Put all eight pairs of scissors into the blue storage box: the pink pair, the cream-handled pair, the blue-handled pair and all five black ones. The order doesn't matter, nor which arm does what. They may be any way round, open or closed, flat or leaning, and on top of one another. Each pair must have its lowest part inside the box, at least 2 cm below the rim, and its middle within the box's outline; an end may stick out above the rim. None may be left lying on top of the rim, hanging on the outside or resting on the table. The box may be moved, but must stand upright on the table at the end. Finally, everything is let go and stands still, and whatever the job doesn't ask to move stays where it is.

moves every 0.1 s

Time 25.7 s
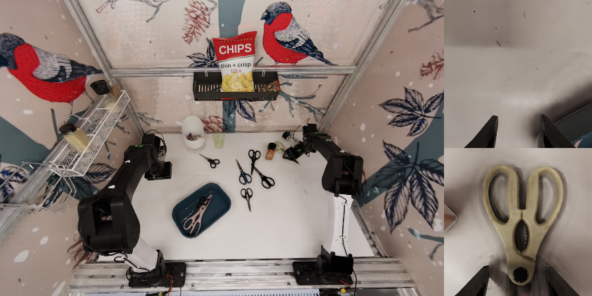C550 R593698405471589536579502561057 L433670352500598522600498508043

R500500499500500500460
R500500499500500500460
R500500499500500500463
R499500499500500500474
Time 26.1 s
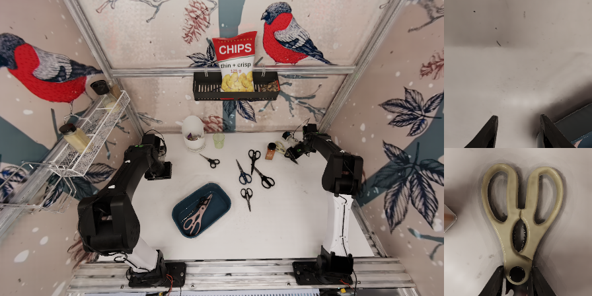C550 R593698405471589535579502561027 L433670352500598522600498508043

R499500500500500500475
R499500500500500500475
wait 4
R500479500503501500490
R500457500506501500490
R499429500509501500490
R498404503513500500490
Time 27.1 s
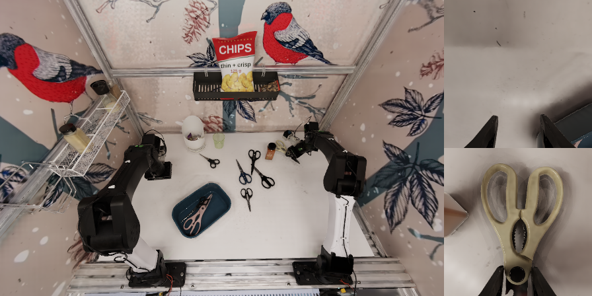C550 R593693403471589535580502560027 L433670352500598522600498508043

R485394500514494497490
R473394495514488495490
R450423479508481493490
R430451465503476492490
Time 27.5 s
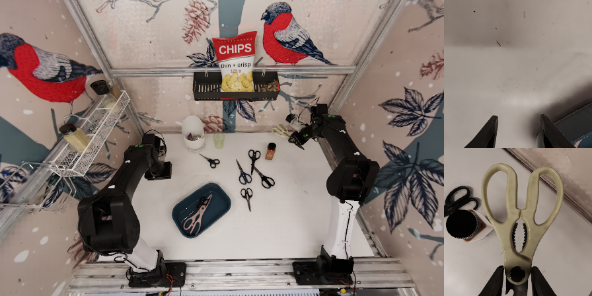C550 R588664403472585545576490565027 L433670352500598522600498508043

R419478455499471491490
R420492452497470491490
R425497452498468491490
R430495453499468492490
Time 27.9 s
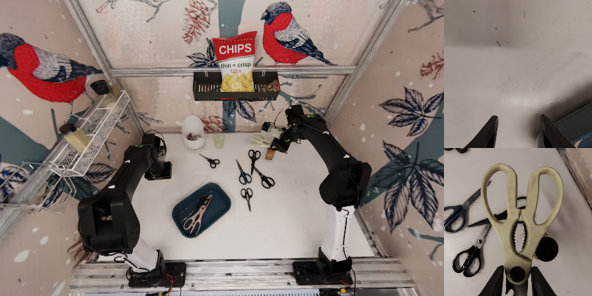C550 R560660389467589531551489586027 L433670352500598522600498508043

R431492452501466494490
R431490450501464495490
R431490447501463497490
R432490445500463499490
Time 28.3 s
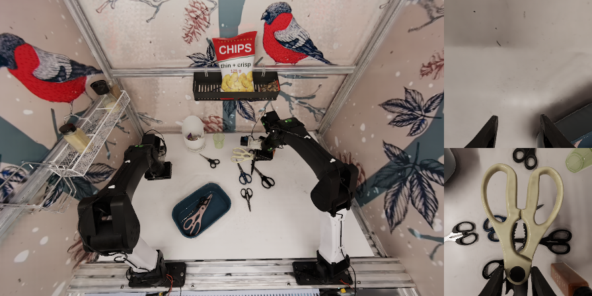C550 R537662373465592515516490598027 L433670352500598522600498508043

R432489444501462501490
R431488443500462504490
R430491441499463506490
R430495439497463508490
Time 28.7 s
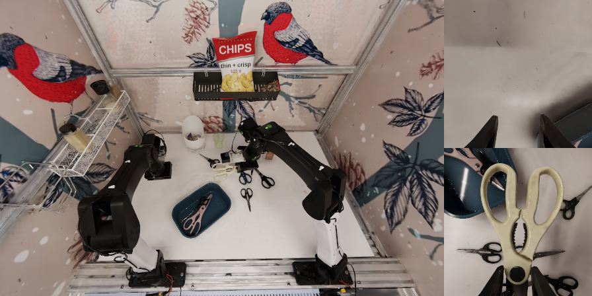C550 R516658355462592502478489597027 L433670352500598522600498508043

R431503437495465508490
R432507436494466508490
R435515436494469508490
R437520435494471508490
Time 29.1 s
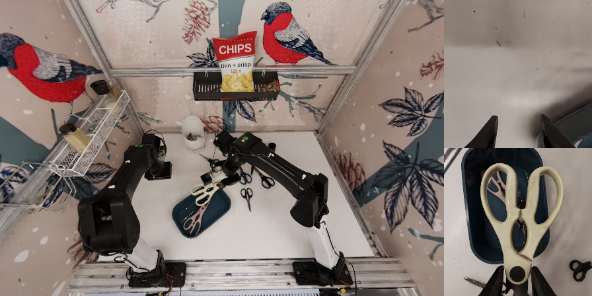C550 R493660332459590484444489582027 L433670352500598522600498508043

R451542448493475505490
R461563462491478502490
R478577480491485498490
R487579492492491497490
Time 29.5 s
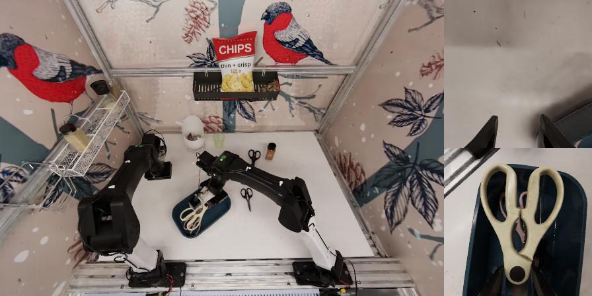C550 R483677320466589470428496569027 L433670352500598522600498508043

R493562497494494497490
R492544498495495498490
R491525499496496500490
R493513499497497502490
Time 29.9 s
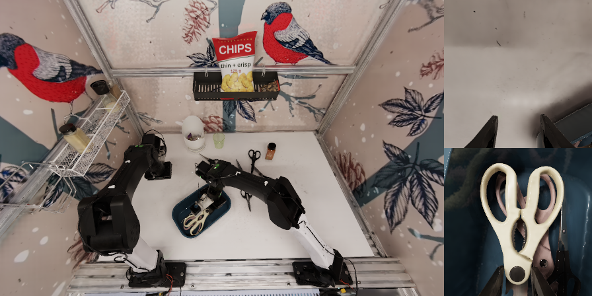C550 R483691320471590466426502567027 L433670352500598522600498508043

R494504499498498503490
R495501498498499503490
R495501497497499502490
R496501497497499502490
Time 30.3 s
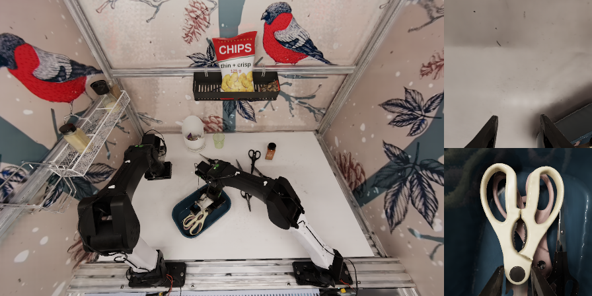C550 R482692320471589466426501567027 L433670352500598522600498508043

R497501497497499502490
R498502497497499501490
R499503498
R499503498
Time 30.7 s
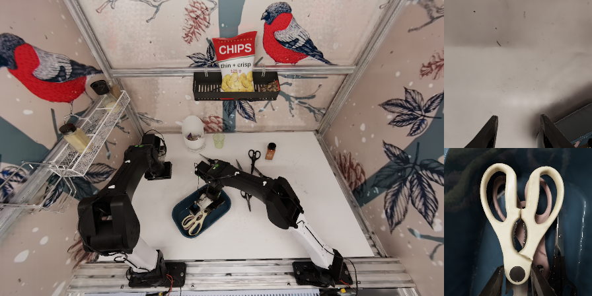C550 R481692320469588464425501566027 L433670352500598522600498508043

R501501498
hold
hold
hold
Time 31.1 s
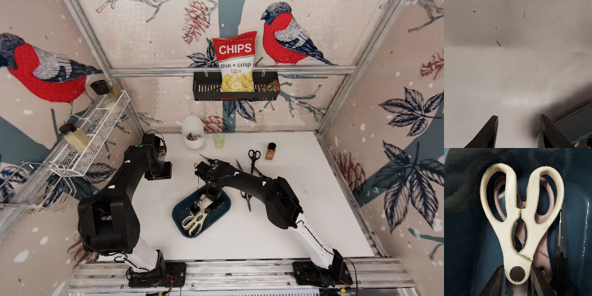C550 R481692319470588463425502566027 L433670352500598522600498508043

hold
R500499501501500500520
R500499501501500500520
R502479503501502501517
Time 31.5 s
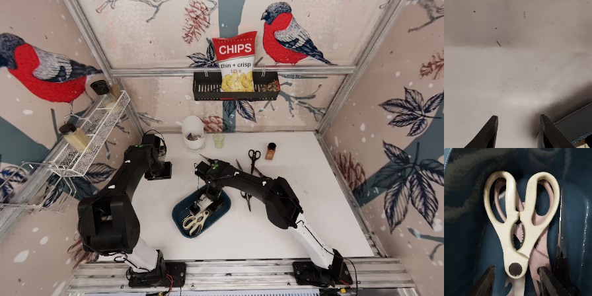C550 R481692319470588463425502566045 L433670352500598522600498508043

R505460505502504501500
R519442515501515496500
R533429524500526491500
R550436534499536485500
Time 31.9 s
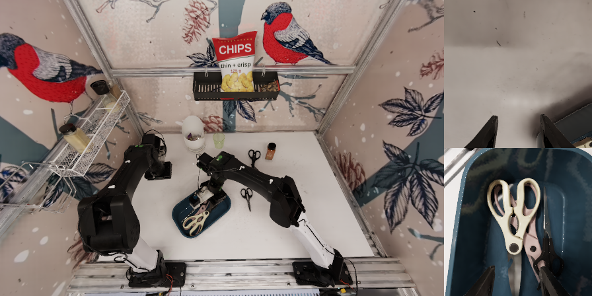C550 R484679324467588466434504575045 L433670352500598522600498508043

R561449540499541480500
R566473538498543477500
R565490537498544476500
R562500535499544477500
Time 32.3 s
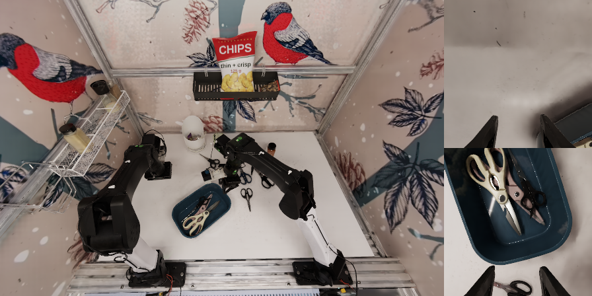C550 R500670337470592475467515593045 L433670352500598522600498508043

R560503535500545478500
R557505535502545480500
R555506537504545481500
R555507540506546483500
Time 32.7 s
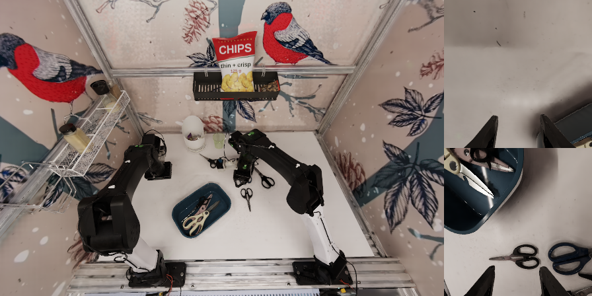C550 R519675348481596481519522596045 L433670352500598522600498508043

R554508543508546483500
R557511546509546484500
R558513547510546484500
R557520546509543485500
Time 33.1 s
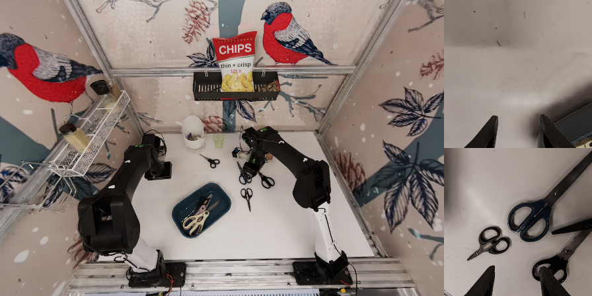C550 R535680361489599491561514578045 L433670352500598522600498508043

R556526544508541486500
R543533535506531488500
R532542525504522490500
R519535514502513492500
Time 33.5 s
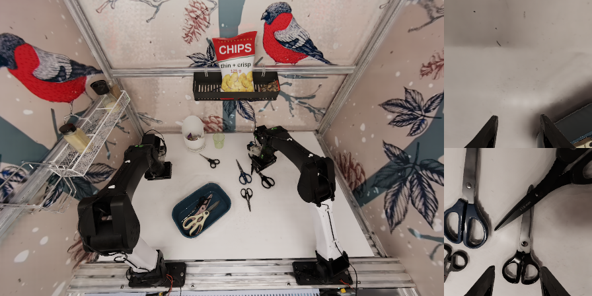C550 R549687370495600496583506556045 L433670352500598522600498508043

R508523507503506494500
R505511507504503495500
R505507505503502495500
R505505504503502495500
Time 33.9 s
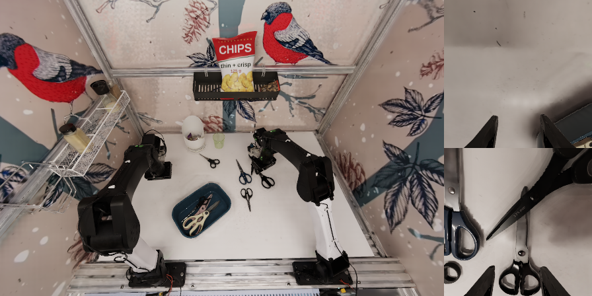C550 R549690371496600497584505554045 L433670352500598522600498508043

R505505503502502495500
R504505502502501496500
R503504501501500497500
R501503500
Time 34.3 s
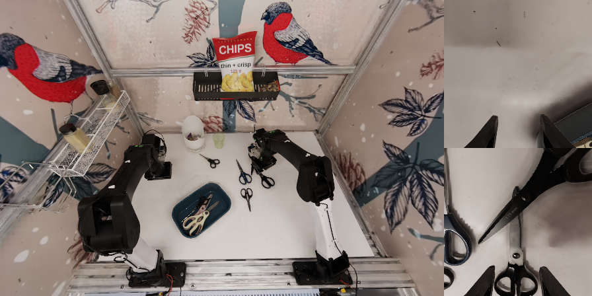C550 R550692372499600499585501553045 L433670352500598522600498508043

hold
hold
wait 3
R499503499
R499506500
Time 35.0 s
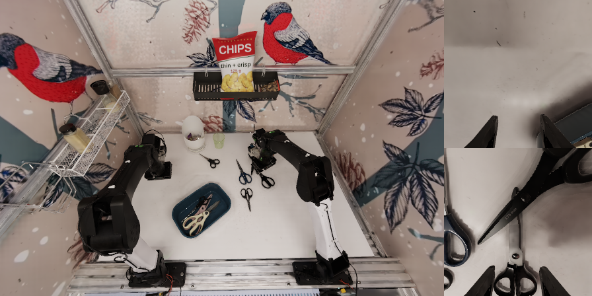C550 R550692372500600499585501553045 L433670352500598522600498508043

R499509500
R499511499499501500500
R498512499
R498513499
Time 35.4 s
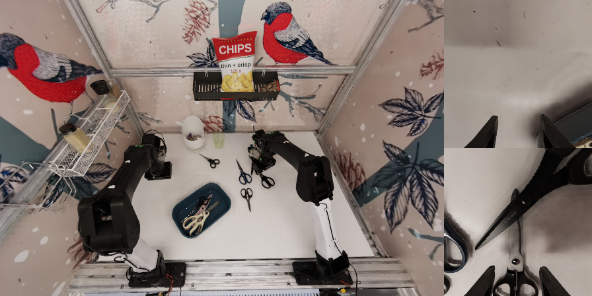C550 R550694372500600499585501552045 L433670352500598522600498508043

R498513499
R499511499
R499511500
R499511499
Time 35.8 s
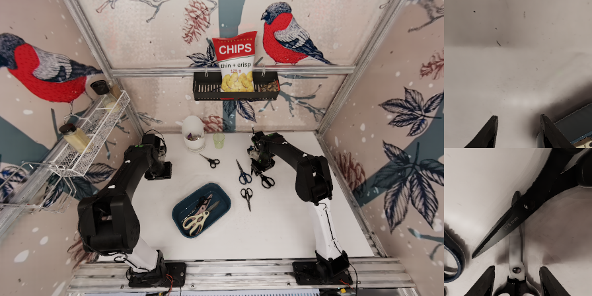C550 R550696372500600499585501552045 L433670352500598522600498508043

R500513499
R500513498
R500513499
R500513499
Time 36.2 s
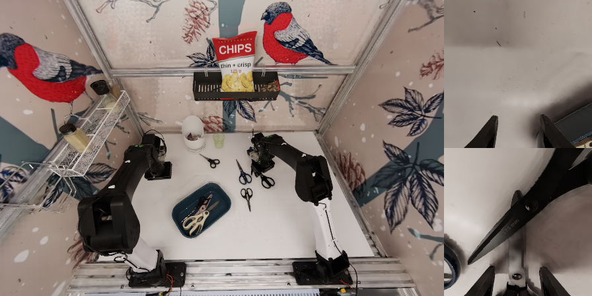C550 R550698372500600499585500552045 L433670352500598522600498508043

R500500500500500500500
hold
hold
hold
R499500501500500501460
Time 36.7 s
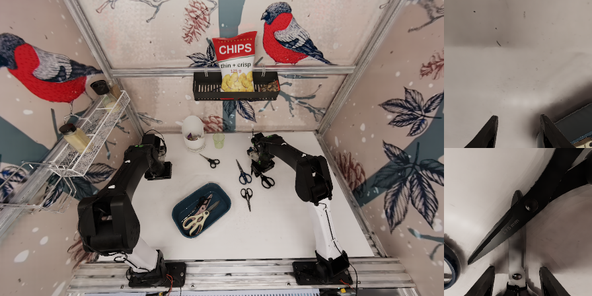C550 R550698372500600499585500552034 L433670352500598522600498508043

R499501501500500501460
R499500501500500501477
R499500501500500500485
R500501501500500500485
R500501501500500500485
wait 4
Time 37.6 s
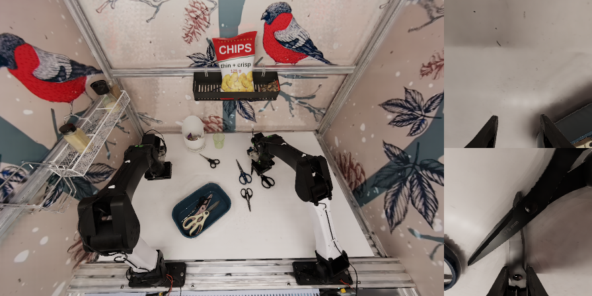C550 R550698372500600500585500552016 L433670352500598522600498508043

R503499496
R506497491
R510497483
R515497476
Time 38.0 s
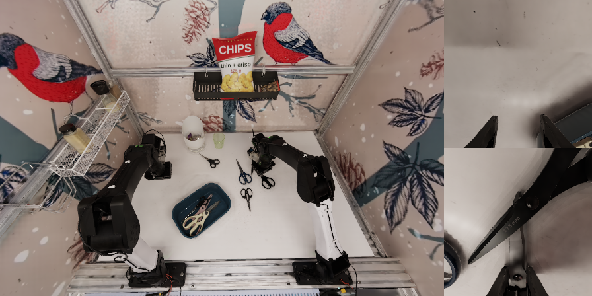C550 R550698371500600501585500552017 L433670352500598522600498508043

R518494472
R518492471
R506474474500496500490
R493457478502491501490
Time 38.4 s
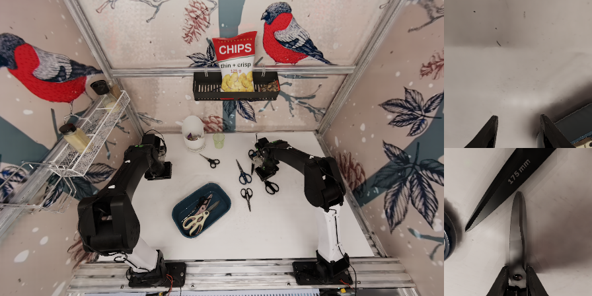C550 R553697363500600499585500553017 L433670352500598522600498508043

R470443477506480504490
R449432472509470506490
R435432468511462508490
R431438467511458509490
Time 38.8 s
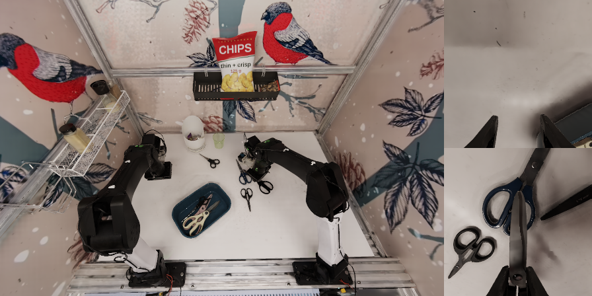C550 R537684356496600505566499575016 L433670352500598522600498508043

R436449467511457508490
R440455468511457507490
R441457470512457507490
R439455471514456508490
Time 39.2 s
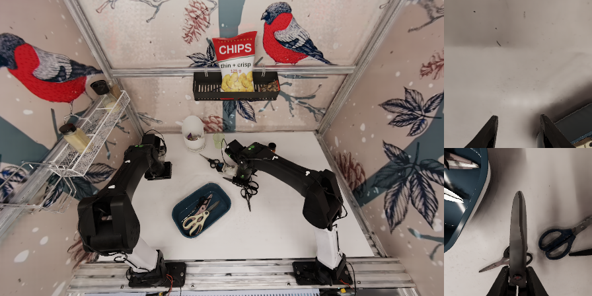C550 R516676346488599510527494596016 L433670352500598522600498508043

R437456471515456509490
R437459470515456508490
R433461469516456507490
R429464470517457506490
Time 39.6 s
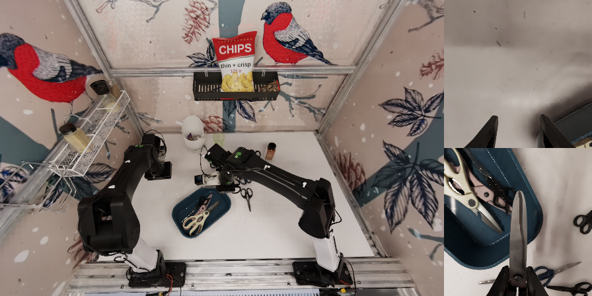C550 R493665336474595516484479597016 L433670352500598522600498508043

R433482470515461503490
R439496470513465500490
R463527481508475495490
R482549492504483493490
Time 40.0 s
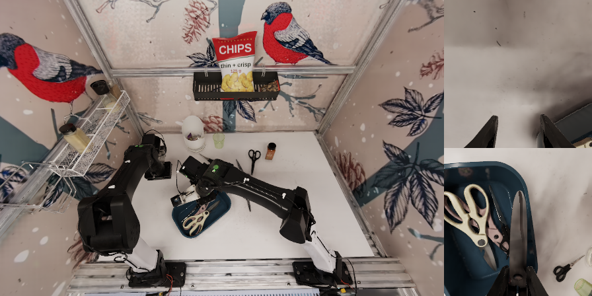C550 R474668326468593515453471583016 L433670352500598522600498508043

R498560500500491491490
R500560504499495492490
R498546506499498494490
R499533506499499495490
